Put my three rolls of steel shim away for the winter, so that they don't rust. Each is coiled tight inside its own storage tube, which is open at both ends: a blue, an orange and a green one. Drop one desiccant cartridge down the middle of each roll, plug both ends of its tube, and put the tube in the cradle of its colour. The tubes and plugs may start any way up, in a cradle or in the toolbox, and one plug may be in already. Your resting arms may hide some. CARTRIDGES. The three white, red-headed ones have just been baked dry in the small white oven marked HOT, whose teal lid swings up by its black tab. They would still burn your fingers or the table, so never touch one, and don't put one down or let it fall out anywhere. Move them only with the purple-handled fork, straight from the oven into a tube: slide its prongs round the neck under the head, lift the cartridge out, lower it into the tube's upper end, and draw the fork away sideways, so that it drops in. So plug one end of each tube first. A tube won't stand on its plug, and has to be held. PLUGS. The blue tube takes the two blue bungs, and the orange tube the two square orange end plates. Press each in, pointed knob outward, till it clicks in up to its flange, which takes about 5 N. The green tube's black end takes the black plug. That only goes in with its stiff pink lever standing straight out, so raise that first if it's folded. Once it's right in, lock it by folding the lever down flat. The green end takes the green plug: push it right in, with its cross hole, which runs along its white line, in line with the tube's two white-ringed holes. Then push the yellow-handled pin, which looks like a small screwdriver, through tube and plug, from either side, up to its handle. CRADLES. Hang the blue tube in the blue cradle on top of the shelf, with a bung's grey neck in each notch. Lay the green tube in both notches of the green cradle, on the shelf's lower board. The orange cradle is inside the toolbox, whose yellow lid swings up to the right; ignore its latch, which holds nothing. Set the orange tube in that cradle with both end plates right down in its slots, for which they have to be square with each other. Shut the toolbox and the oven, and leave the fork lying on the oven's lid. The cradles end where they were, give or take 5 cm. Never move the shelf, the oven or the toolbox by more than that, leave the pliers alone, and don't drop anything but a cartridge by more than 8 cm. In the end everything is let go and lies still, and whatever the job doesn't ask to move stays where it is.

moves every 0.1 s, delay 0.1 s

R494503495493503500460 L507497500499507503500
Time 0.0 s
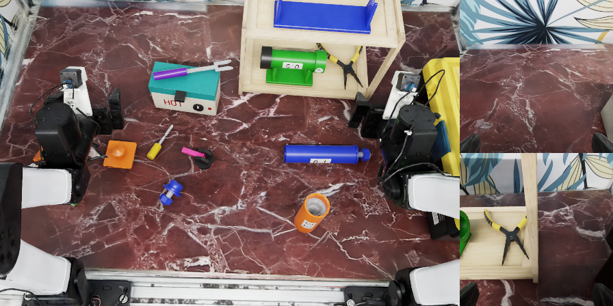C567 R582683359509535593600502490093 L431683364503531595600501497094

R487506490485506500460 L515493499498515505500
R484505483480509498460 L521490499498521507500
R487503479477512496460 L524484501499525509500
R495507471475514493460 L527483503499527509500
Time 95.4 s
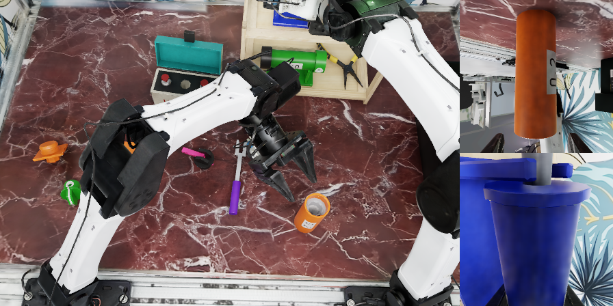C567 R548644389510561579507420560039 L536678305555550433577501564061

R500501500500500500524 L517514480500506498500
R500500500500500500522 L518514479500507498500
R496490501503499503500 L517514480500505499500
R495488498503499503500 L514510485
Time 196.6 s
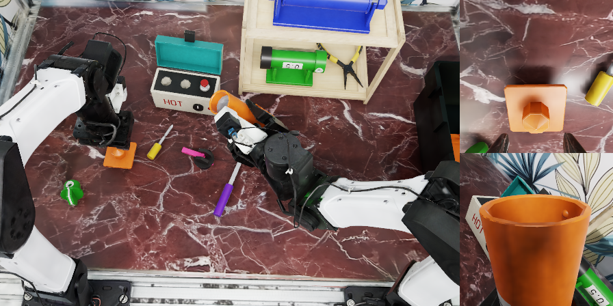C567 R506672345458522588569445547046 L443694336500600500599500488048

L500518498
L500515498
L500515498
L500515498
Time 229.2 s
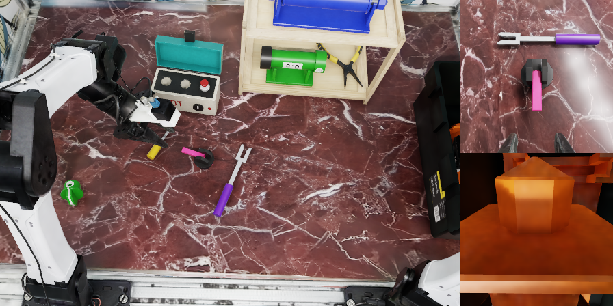C567 R619693322492599507599509493045 L471690338567571476464503407033

R503501505
R504502510
R506502513
R506497514
R507493515503500498490
R506493515503500498490
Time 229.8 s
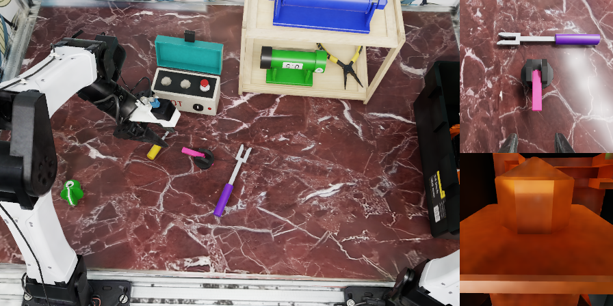C567 R620695323490599504599510492045 L471690338567571476464503407033

R506495515
R506496515
R506496515
R505495513
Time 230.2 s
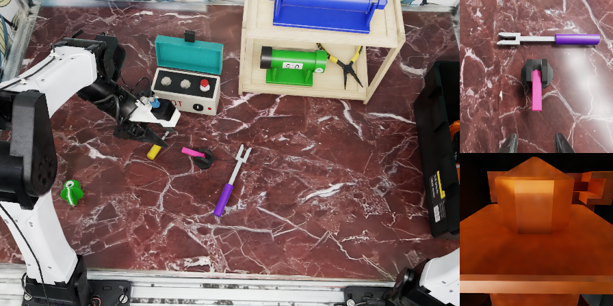C567 R621695326491599505599510492045 L471690338567571476464503407033

R503494510
R502494508
R502494507
R502494507
R502494507
R502494506
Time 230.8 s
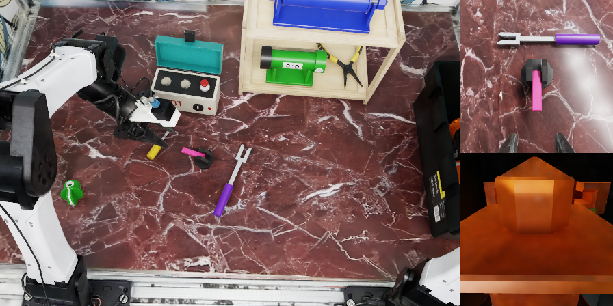C567 R622695327491599506599509493045 L471690338567571476464503407033

R500496504
R499499502
hold
hold
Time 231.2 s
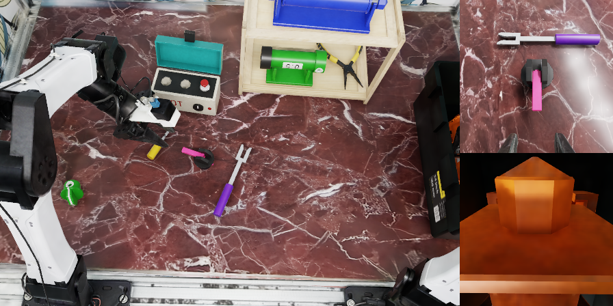C567 R623694329492599507599508492045 L471690338567571476464503407033

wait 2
R501501499
R502502499499500499490
R502501499
R502501499
R502502498
R501503498498500499490
R501505498
R501506497497500500490
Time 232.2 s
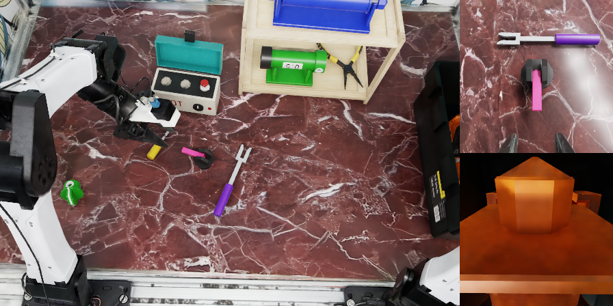C567 R623695329492599506599509492045 L471690338567571476464503407033

R501506497
R501506496497500500490
R502504497
R502503497
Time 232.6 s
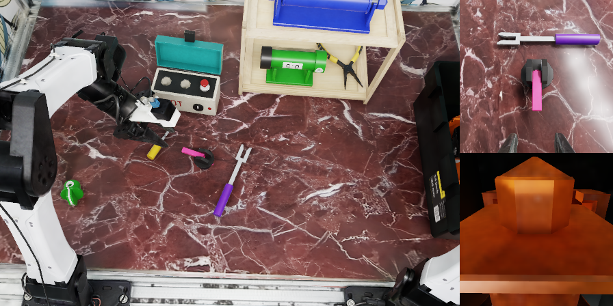C567 R622696329491599505599510492045 L471690338567571476464503407033

R502501497
R502500497
R502500497
R502500497
R502500498
